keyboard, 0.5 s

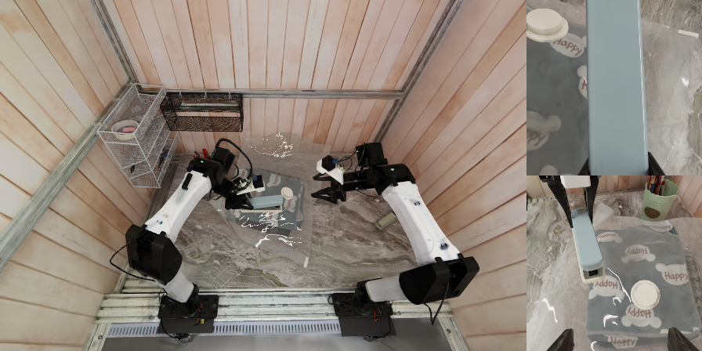R 181 571 420, -82 53 21, 23 -4 97, 66. L -41 655 406, 62 78 0, 5 -4 -100, 32. Camera 881, 1 78 63, 100 -1 0

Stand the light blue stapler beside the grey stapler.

R> a12 r4 s3 k1 q4 l1 x1 L> d19 r1 w6 e3 x10
